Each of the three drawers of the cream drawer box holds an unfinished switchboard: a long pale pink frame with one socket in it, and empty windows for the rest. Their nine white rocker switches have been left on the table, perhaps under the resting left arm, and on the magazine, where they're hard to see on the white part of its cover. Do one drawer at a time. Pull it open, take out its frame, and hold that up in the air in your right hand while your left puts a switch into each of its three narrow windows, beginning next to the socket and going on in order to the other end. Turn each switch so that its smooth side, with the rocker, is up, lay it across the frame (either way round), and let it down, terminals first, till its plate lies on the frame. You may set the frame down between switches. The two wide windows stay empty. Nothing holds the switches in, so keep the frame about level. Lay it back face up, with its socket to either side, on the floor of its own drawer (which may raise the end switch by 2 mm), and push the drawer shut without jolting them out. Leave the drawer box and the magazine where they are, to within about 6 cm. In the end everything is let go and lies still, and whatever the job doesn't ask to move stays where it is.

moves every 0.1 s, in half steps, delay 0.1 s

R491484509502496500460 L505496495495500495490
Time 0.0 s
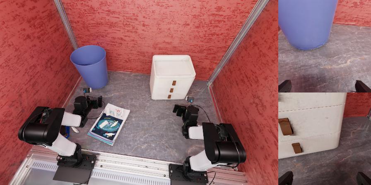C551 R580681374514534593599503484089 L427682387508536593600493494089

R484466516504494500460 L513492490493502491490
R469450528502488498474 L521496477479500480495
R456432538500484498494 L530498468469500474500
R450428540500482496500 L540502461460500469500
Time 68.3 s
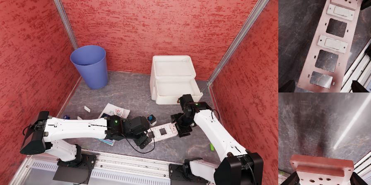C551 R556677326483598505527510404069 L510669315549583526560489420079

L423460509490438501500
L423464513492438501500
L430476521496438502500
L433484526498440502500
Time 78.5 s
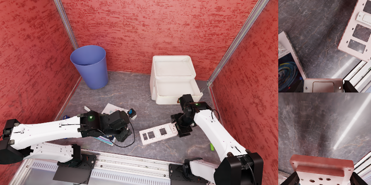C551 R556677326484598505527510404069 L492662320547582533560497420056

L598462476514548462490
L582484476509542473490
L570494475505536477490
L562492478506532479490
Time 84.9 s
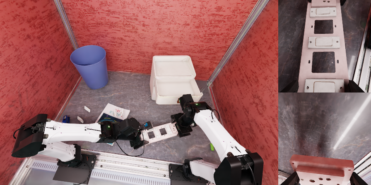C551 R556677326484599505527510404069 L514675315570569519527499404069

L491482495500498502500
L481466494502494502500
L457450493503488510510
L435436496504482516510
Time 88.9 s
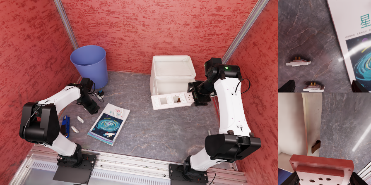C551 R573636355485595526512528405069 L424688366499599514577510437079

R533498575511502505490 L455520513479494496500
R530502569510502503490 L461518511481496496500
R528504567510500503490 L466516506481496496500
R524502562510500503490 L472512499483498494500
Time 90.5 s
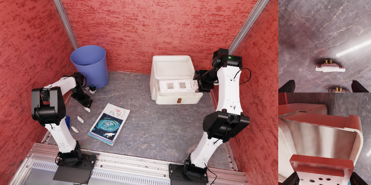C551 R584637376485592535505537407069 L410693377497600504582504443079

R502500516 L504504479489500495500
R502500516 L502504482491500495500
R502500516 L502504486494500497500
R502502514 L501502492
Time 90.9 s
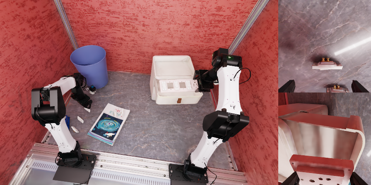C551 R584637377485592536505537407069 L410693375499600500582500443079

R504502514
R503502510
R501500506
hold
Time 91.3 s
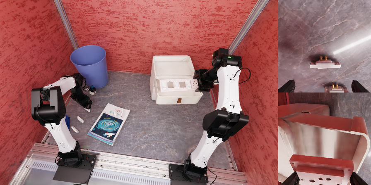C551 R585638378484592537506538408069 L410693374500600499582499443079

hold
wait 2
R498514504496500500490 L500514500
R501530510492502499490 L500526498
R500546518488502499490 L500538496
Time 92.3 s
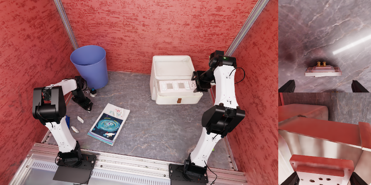C551 R586646383483594531506532405069 L410699373500600498582499443079

R502554514483504496490 L498524500
R501548510485504496490 L498522500
R501542508485504494490 L500522498
R499532506489504493490 L500522496
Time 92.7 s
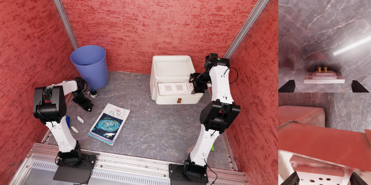C551 R586654385484596525506526404069 L410702374500600499582499443079

R498526504491504493490 L500522496
R500522502491504493490 L500522496
R502522502491504495490 L500522496500496500500
R502524500489504495490 L500518496
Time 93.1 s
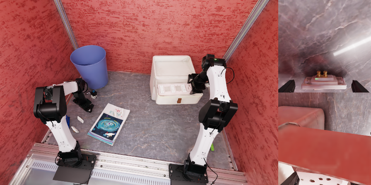C551 R585657387485596523506524403069 L410704373500600499582499443079

R500522500489504495490 L500514496
R500518500491504495490 L500510496
R498518498491504495490 L500510496
R500514496491504495490 L499508494
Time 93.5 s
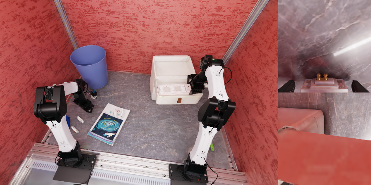C551 R585659388486597521506522403069 L410705373500600499582500443079

R500512496491504495490 L499508494
R501510494493502495490 L499508494
R499508492494502497490 L500504498
R499508490494502497490
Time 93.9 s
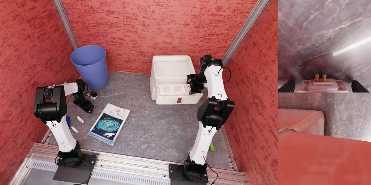C551 R585660389487597521506522403069 L410706373500600499583499444079

R499508490494502497490
R499506492494502497490
R499506492494502499490
R501506492
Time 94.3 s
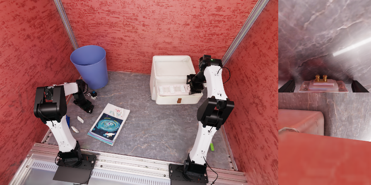C551 R585660388488597520506521402069 L410706373500600499583499444079

R501504494
hold
hold
hold
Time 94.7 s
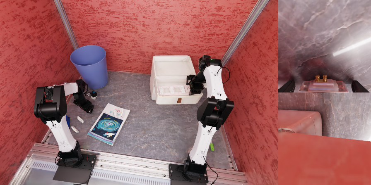C551 R585660388488598519505519402069 L410706373500600499583499444079

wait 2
R500502502500500500514 L500488504502502500500
R500502502500500500511 L499476508504502502500
R500500500500500500508 L499468508
R500500500 L499458506502500500500
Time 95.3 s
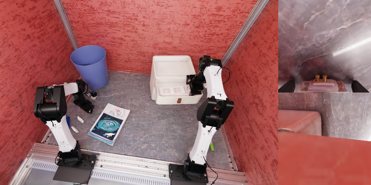C551 R585660388488598519505519402080 L410706372500600498583499444079

L499450508
L499446508
R502486502506500499500 L500444504504502502500
R504470502510500499500 L500442500
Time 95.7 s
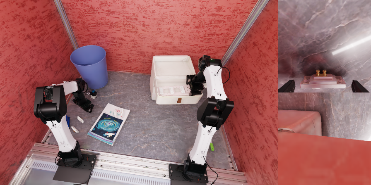C551 R585660388488598519505519402080 L410703372500600496583498444079

R505450495514500500500 L500448504
R505430489520500502500 L499456506506502501500
R506412483526498501500 L499464508
R510400479530498500500 L499468510506502501500
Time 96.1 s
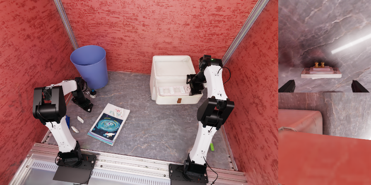C551 R585657387487597522504522403080 L410700372500600496583497444079

R506396479538490495460 L499470510506500501500
R504404481543484491460 L499470510506500501500
R498426480542474485479 L499474510506502501500
R496438482542466479500 L499480506506502501500
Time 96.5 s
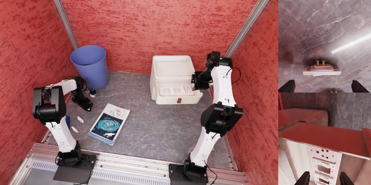C551 R586646382488593534509535407041 L410698373500600497583498444079

R493450479541460473500 L500490502
R491458473541456469500
R488464463538454465500
R485462461540454463500
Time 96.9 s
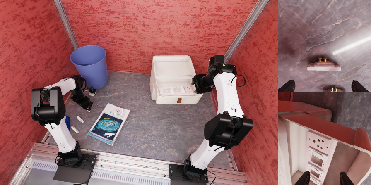C551 R584644375490590543529544415041 L410696373500600499583499444079

R485462461540454463500
R483464462538454461500
R485466461538456461500
R485468461535456459500
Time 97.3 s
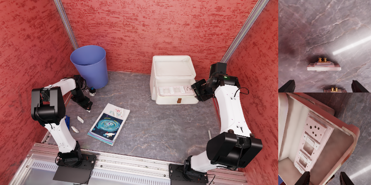C551 R581643366492585552552549430041 L410696373500600499583499444079

R488468463537460459500
R486466465537460457500
R487470473539464457500
R488472481541466457500
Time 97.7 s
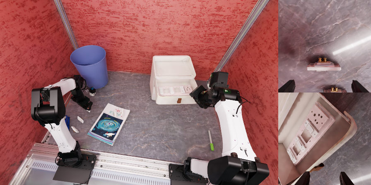C551 R578642358494579561571546447041 L410696373500600499583499444079

R489476491541470459500
R488476499544472460500
R487474510546472460500
R488474514548474460500
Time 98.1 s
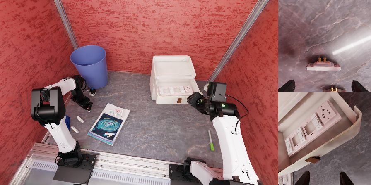C551 R575644354496571570585540465041 L410696373500600499583499444079

R487472522552476460500
R485470526555476459500
R483476528555476459500
R481482528555478459500
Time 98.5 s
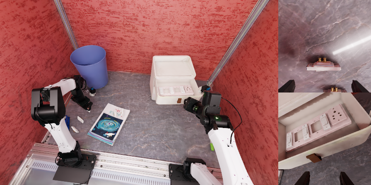C551 R572648354496560580594530483041 L410696373500600499583499444079

R481488524550482464500
R482492520547486468500
R488484518543488473500
R490480517541490475500
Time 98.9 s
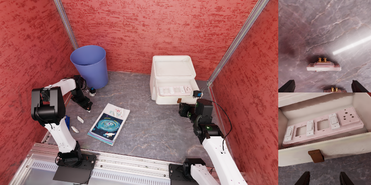C551 R568655355495550586598518496041 L410696373500600499583499444079

R490472517542492477500
R488472518542492477500
R492474513536494482500
R497470510531496486500
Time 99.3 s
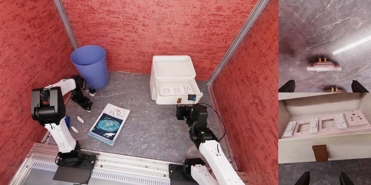C551 R566660356494543590600508502041 L410696373500600499583499444079

R499468508527498489500
R499472506523498491500
R496478502519496492500
R498482500517498492500
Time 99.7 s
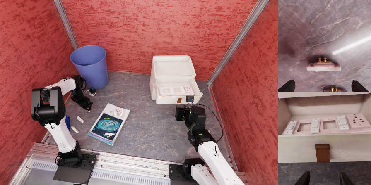C551 R566661356495540592600504504041 L410696373500600499583499444079

R496482502517498492500
R498478502517498494500
R500472504518500496500
R500470504516500498500
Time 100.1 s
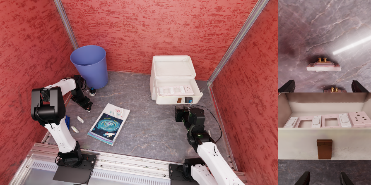C551 R565662356494540592600502505041 L410696373500600499583499444079

R500470504516500498500
R500472504516500498500
R500472502516500498500
R500474502514500498500
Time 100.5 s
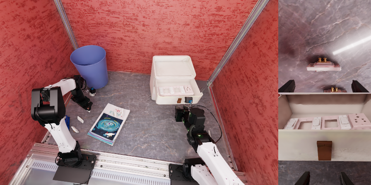C551 R565661356495537593600501505041 L410696373500600499583499444079

R500480502510500499500
R500490502
hold
hold
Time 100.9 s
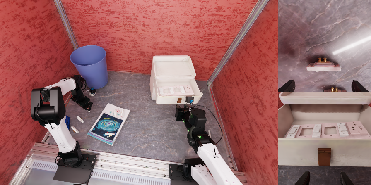C551 R565658357495533594600500505041 L410696373500600499583499444079

hold
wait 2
R498502518 L500512500
R498502534 L500524500
R496498563 L500530500
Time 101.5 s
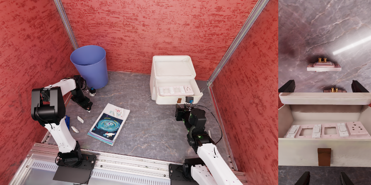C551 R565659358495533594600500505041 L410697373500600499583500444079

R496484583 L500532502
R496466597510500503500 L498530504
R496454599514500502500 L498526504
R494452603516498502500 L499522506
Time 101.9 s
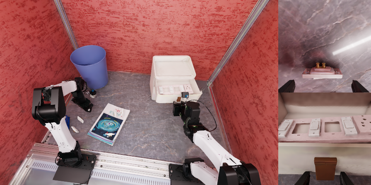C551 R564664370496540591600499505041 L410701372500600499583499444079

R495454605517498504500 L500520504
R494454599517498504500 L500520504
R495454593517498504500 L500520502
R496456581516498502500 L500520502
